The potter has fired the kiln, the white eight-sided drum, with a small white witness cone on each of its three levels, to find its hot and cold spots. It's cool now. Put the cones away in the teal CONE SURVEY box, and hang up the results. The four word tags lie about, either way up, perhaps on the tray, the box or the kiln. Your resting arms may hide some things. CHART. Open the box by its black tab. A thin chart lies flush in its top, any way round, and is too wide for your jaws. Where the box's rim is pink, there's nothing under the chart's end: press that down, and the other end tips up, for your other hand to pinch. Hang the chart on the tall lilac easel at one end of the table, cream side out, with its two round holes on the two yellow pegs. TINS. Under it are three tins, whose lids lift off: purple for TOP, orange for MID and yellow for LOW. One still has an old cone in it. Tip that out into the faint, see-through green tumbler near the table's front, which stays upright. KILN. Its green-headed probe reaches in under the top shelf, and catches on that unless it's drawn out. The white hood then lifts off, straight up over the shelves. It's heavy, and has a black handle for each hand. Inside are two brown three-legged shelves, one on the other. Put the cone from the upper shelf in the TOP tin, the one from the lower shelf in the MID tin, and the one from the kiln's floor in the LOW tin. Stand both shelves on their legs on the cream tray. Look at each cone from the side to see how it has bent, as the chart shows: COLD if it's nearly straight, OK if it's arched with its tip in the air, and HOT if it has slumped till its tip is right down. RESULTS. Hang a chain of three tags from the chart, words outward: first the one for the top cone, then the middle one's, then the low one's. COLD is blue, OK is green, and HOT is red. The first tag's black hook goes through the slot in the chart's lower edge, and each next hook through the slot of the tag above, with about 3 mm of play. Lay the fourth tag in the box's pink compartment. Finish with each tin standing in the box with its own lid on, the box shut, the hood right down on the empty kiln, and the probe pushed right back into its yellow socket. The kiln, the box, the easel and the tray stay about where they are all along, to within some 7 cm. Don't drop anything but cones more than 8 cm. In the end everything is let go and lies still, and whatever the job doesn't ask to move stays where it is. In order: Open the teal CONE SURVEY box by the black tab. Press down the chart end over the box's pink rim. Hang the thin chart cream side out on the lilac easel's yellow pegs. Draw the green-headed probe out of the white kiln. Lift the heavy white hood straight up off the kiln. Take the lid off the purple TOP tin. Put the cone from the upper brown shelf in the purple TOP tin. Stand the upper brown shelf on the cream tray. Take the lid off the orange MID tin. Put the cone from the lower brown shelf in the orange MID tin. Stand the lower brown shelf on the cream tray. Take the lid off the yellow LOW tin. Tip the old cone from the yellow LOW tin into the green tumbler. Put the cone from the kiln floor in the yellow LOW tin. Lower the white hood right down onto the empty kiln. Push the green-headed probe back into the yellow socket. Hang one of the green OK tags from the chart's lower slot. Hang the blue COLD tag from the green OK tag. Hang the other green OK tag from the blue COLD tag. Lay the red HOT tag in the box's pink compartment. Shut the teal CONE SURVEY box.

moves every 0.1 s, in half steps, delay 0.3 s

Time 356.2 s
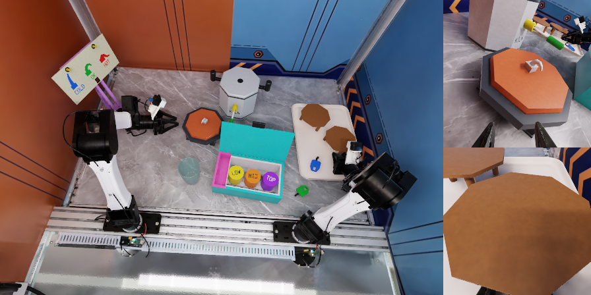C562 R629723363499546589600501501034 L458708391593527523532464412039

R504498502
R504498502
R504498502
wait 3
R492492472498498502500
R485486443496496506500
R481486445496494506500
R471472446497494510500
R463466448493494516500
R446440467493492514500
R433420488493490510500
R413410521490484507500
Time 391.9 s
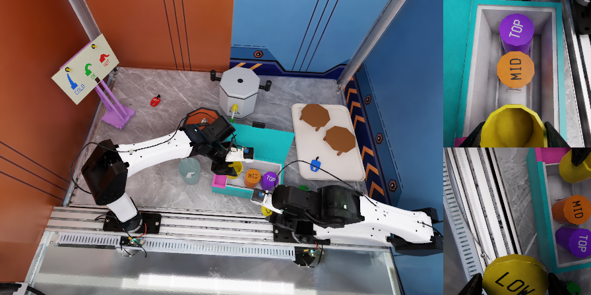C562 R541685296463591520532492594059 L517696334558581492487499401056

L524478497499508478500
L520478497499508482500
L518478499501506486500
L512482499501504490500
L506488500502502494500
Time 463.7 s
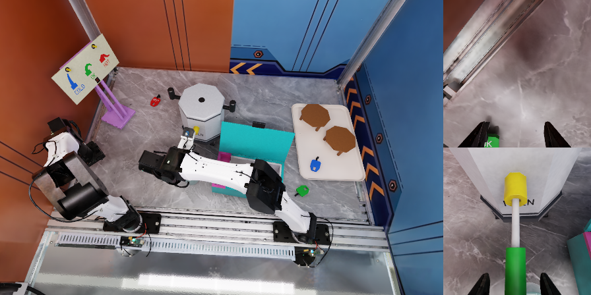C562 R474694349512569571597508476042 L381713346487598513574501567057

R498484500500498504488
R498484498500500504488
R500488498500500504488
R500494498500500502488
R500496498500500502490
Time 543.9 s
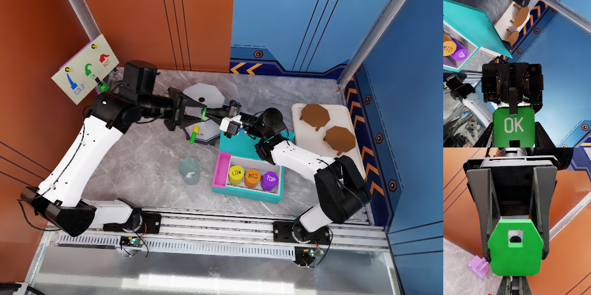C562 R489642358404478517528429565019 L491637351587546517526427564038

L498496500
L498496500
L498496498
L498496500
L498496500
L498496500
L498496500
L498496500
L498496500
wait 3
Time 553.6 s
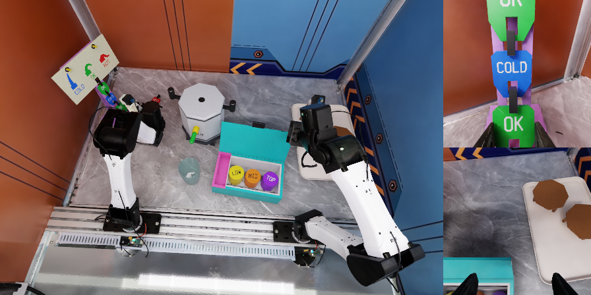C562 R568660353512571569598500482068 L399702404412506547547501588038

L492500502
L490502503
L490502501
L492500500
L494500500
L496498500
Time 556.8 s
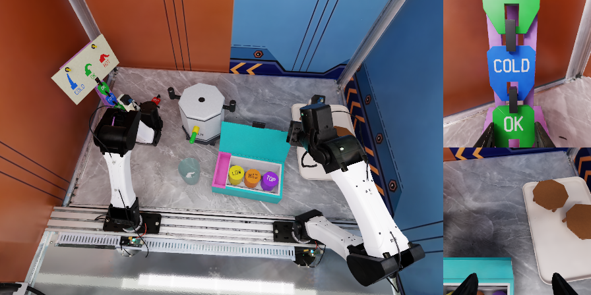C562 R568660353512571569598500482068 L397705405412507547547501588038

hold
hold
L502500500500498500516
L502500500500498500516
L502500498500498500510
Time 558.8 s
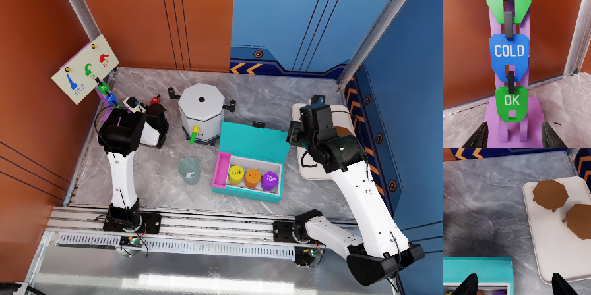C562 R568660353512571569598500482068 L403706403412506547547501588052

L499488490
L502488494
L502488498
L502494500
hold
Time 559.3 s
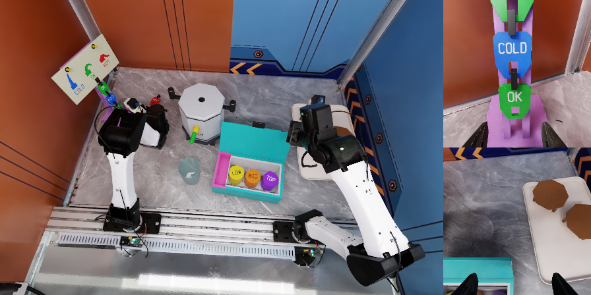C562 R568660353512571569598500482068 L403705402411506546546501589052

hold
hold
L511504515492516500495
L522508535484532503495
L531510550476544501492
L536510562472552502492
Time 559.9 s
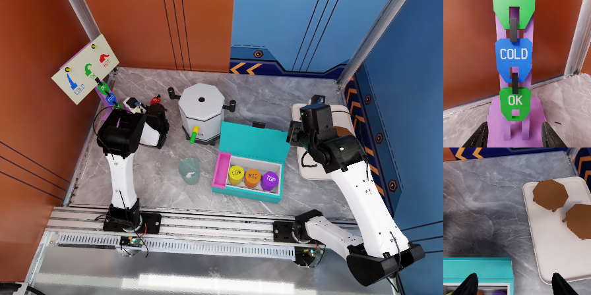C562 R568660353512571569598500482068 L403704402412506546547501588051

L534512568470554500492
L534514570466554498492
L528516570464552496492
L528510574463552492495
L531502578465552488500
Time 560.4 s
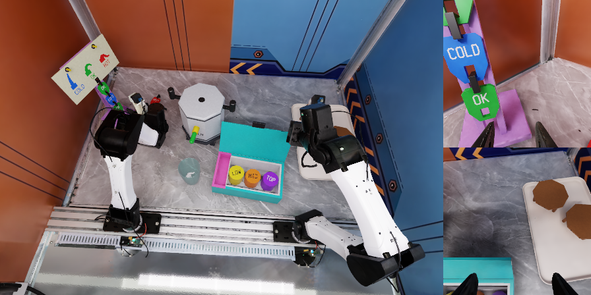C562 R568660353512571569598500482068 L409707410427516566568513572037

L533502578465552486500
L537504576463550484500
L540504572461550484500
L546502567459548484500
L548502563457548485500
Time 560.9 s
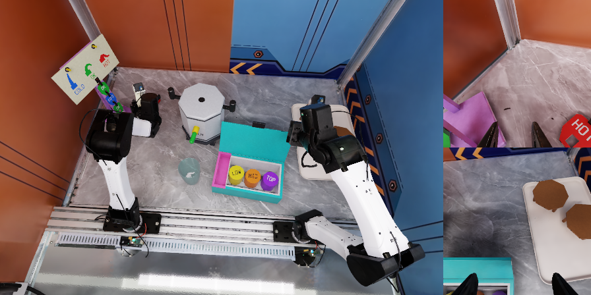C562 R568660353512571569598500482068 L413709423451539578587521544033

L547506557457548485500
L547518549453548485500
L546538535449548487500
L546550525447548489500
L545548511449550489500
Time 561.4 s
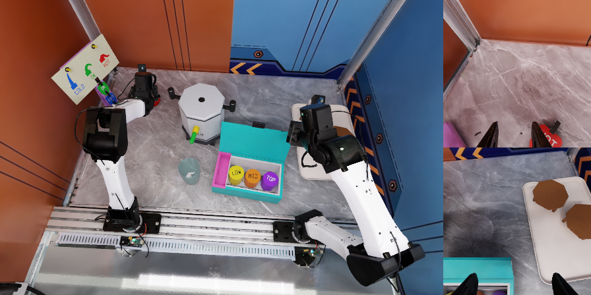C562 R568660353512571569598500482068 L420702436476559577597518516033

L542540503451552491500
L536536492453552491500
L531534484455552493500
L529540474457552493500
L526544466457552493500
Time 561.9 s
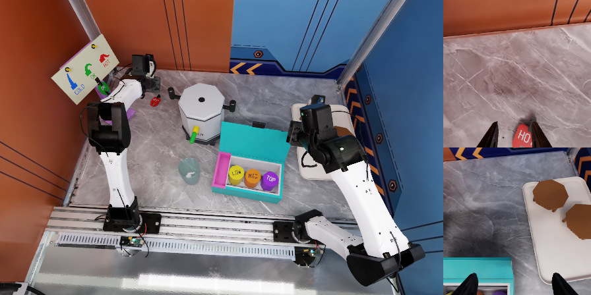C562 R568660353512571569598500482068 L427704440496577564598514489033

L520544473464550494500
L515542481470550494500
L509544487478540493500
L507546488484530495500
L505546490486522495500
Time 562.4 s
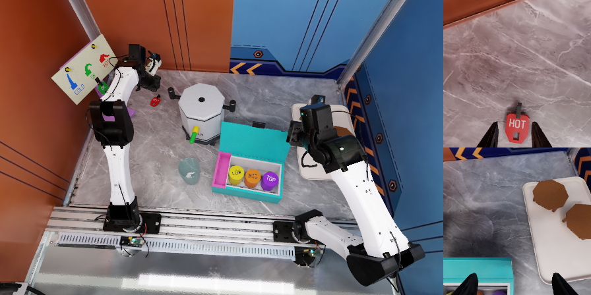C562 R568660353512571569598500482068 L430706438513588546592507461033

L506540498492518494500
L504536508494516492500
L502536506496514492500
L500528508498510494500
L500524504498508494500
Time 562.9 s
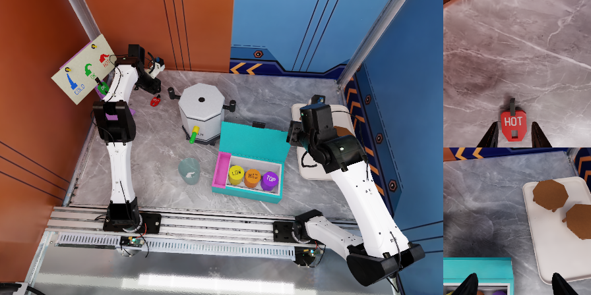C562 R568660353512571569598500482068 L431711436518591537586504449033

L502520506498506494500
L502520506498504494500
L502520508500504494500
L500520506500504494500
L500518506500504494500
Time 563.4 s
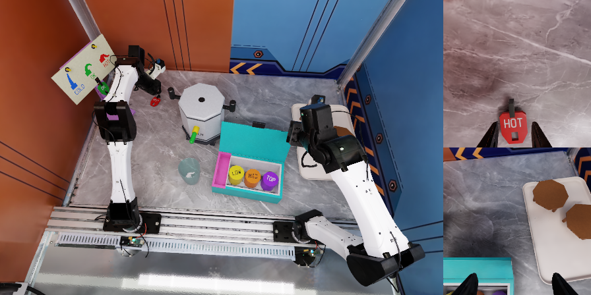C562 R568660353512571569598500482068 L430712436519592535585503447033

L500512508
L500502508
L502494506
L502492504
L500492504
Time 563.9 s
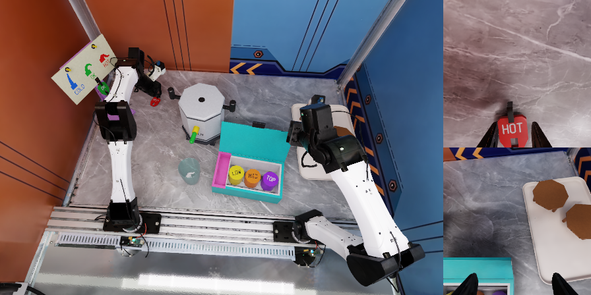C562 R568660353512571569598500482068 L430716436522592533584500446033

L500492504
L500492502
L500494502
hold
hold
hold
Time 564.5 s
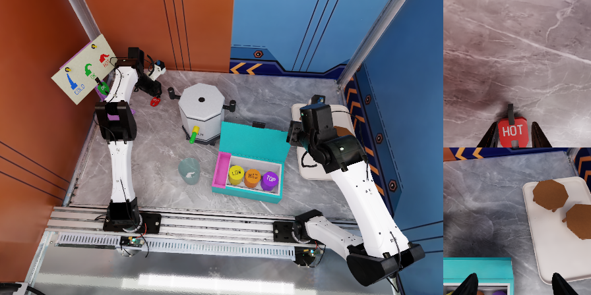C562 R568660353512571569598500482068 L431715437522591534584500446033

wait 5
L498512508506490498500
L499524516510482495500
L499528518510478495500
L497514520510482497500
L495496520512486499500
L495496512508492502500
L494502502504494502500
L496498502502494502500
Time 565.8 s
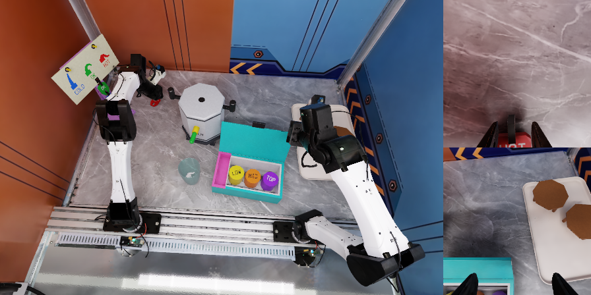C562 R568660353512571569598500482068 L430723439522590538588499452033

L496502500
L496506498
L496508498
L496510496
L496506496
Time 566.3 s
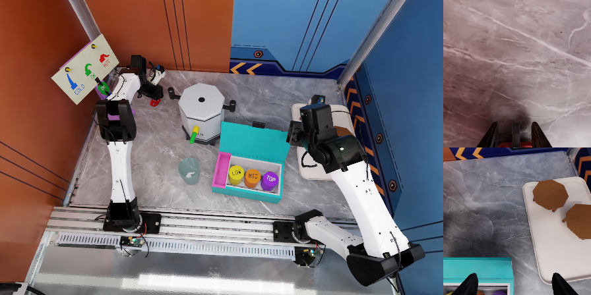C562 R568660353512571569598500482068 L430724439521589540588500453033

L496506494
L496506494
L496506492
L498500494
L498498496
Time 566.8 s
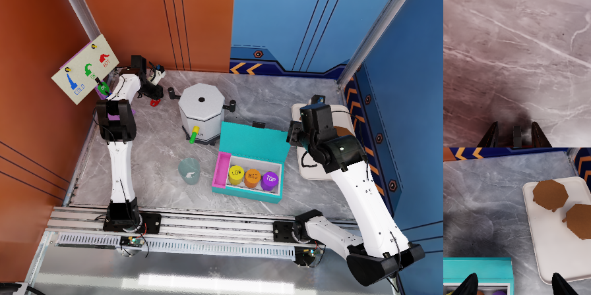C562 R568660353512571569598500482068 L430725440521589540589500454033

L500496498
L500496498
L500496498
L500496498
L502496498
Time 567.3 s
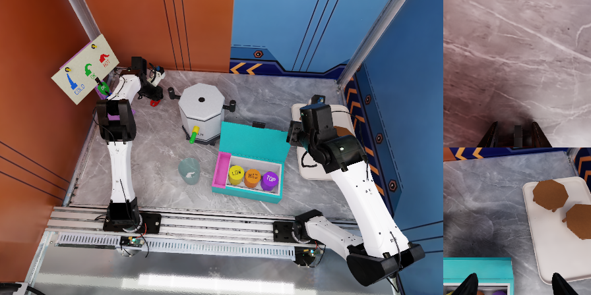C562 R568660353512571569598500482068 L430726439520589540589500455033

L502496500
L502496500
L502496500
L502496500500502500495
L502496500500502500495
L502496500500502500492
L502496500500502500492
L502496502500502500492
L500496502500500500492
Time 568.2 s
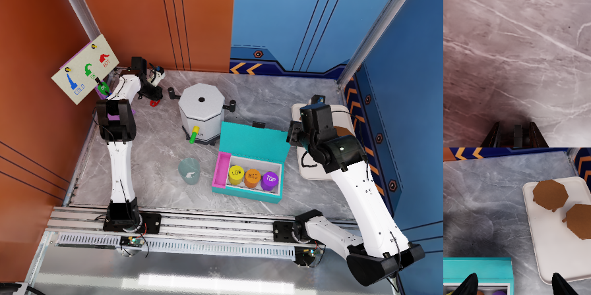C562 R568660353512571569598500482068 L430726439520590539589500455025

L500496504500500500492
L500496504502500500492
L500498504502500500494
L500502502500500500495
L500502502500500500495
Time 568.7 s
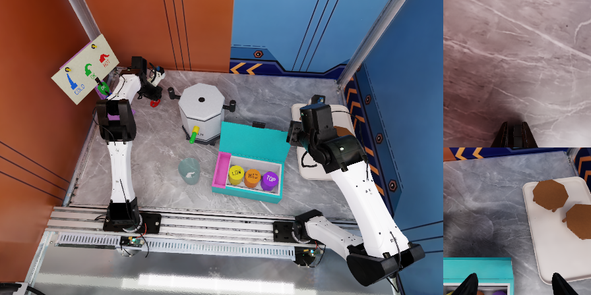C562 R568660353512571569598500482068 L430725438520590539589500455010

L500502502500500500495
L500504502500500500495
L500504502500500500495
L500504502500500500506
L500504502
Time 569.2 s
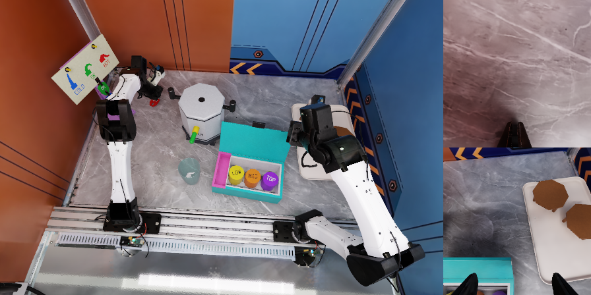C562 R568660353512571569598500482068 L430724439520590539589500455006

L500506500
L500508498
L500508498
L500508498
L500508498
L500508498
L500508498
L500508498
L500508498
L500508498
L500508498
L500508496
L502492492
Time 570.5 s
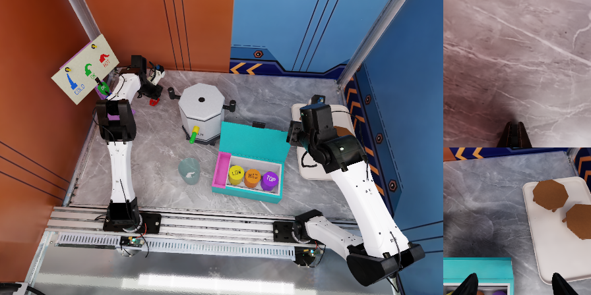C562 R568660353512571569598500482068 L430724439520589540589501455007

L505476488496500498500
L507452490
L512434491500500500500
L510434495
L506440502
L500444502
L496444504508498500500
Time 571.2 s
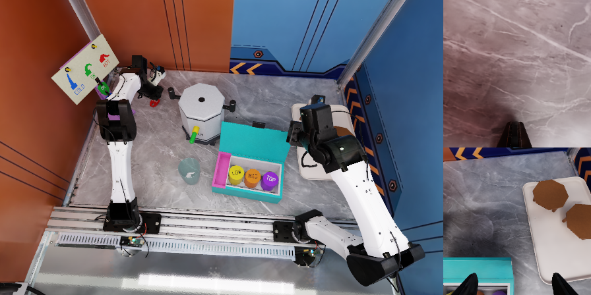C562 R568660353512571569598500482068 L431723437520591537589499454007

L496444506508498500500
L496444506508498500500
L496448508508498500500
L498462506506498500500
L498482502
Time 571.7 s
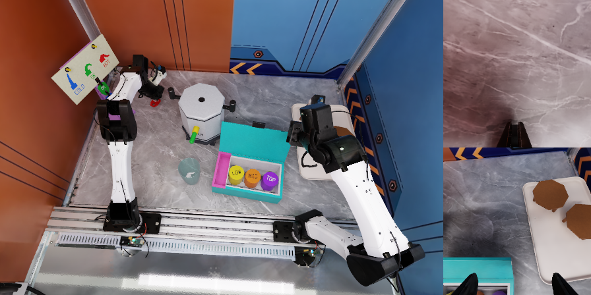C562 R568660353512571569598500482068 L432720437520590538589499454007

L500504498
L500514498
L500512500
L498512500
L500512500
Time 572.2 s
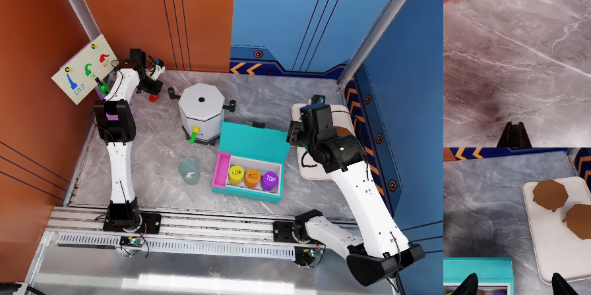C562 R568660353512571569598500482068 L432715438520589540589500455007

L500514500
L500514500
L500514500
L500514500
L500512500
L520470495502492498500
L543430487506484498500
L561388482514482497500
L577348479522482497500
L551364487522486497500
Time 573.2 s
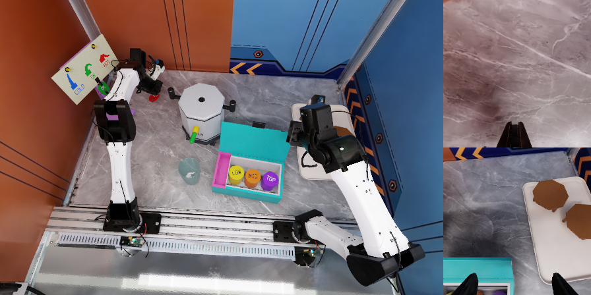C562 R568660353512571569598500482068 L434714437519590540591500459007

L541362490526486496500
L541374486524484497500
L551372475524480495500
L566356468528482492500
L577348453529482490500
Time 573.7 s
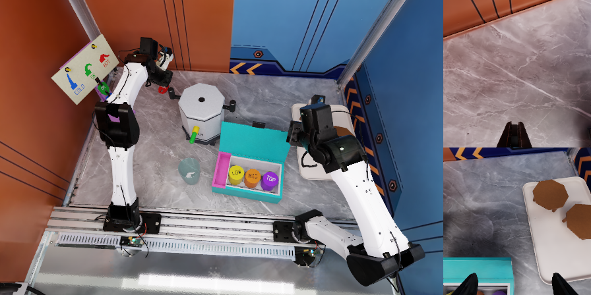C562 R568660353512571569598500482068 L446693435517584551593502464007

L573348446529480488500
L557378443523478489500
L545406443517478489500
L537428444511480489500
L522450459510484491500
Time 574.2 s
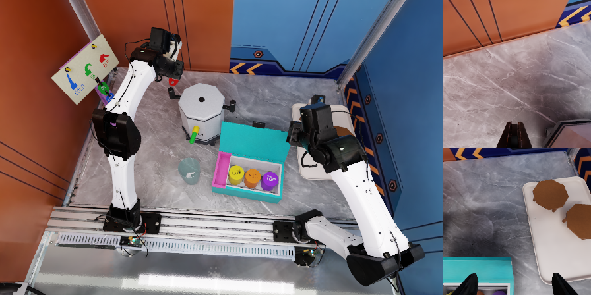C562 R568660353512571569598500482068 L463669427518575563596502471007

L521456451508486492500
L524458438506486494500
L534452428506486492500
L529452440506490494500
L522462435504490494500
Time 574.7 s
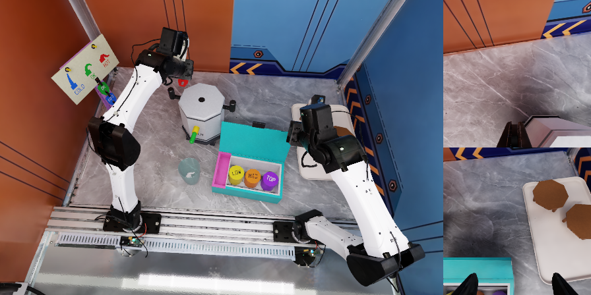C562 R568660353512571569598500482068 L471663417516573566598498479007

L518478429500490496500
L519486417496488496500
L516484431498492498500
L516486431498492498500
L510494427498490498500
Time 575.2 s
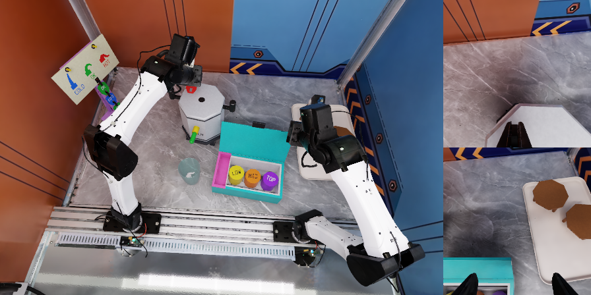C562 R568660353512571569598500482068 L480659405517573566598494481007

L511502415494490500500
L508498431496492500500
L508498431498494500500
L506508430496492502500
L507516417494492504500
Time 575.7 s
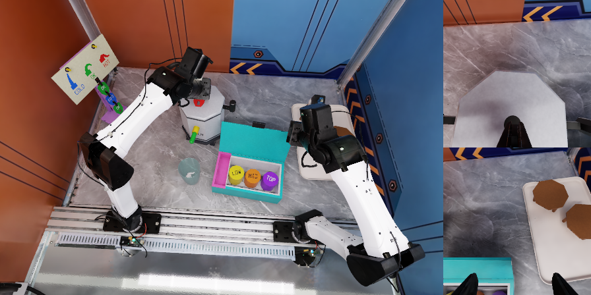C562 R568660353512571569598500482068 L488659390518576563598492482007

L504508434498494502500
L502512436498494502500
L500518436498492502500
L506524428498492504500
L503518442498494504500
